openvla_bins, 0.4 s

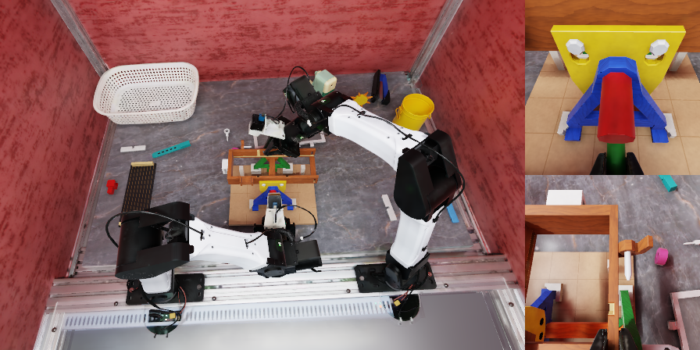R 16 -68 819, -63 37 68, 0 -88 48, 7. L 30 107 808, -1 -51 86, 100 -2 0, 13. Camera 831, -2 -49 -87

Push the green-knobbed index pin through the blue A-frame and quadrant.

128 128 128 128 128 128 0 128 121 132 128 128 128 0
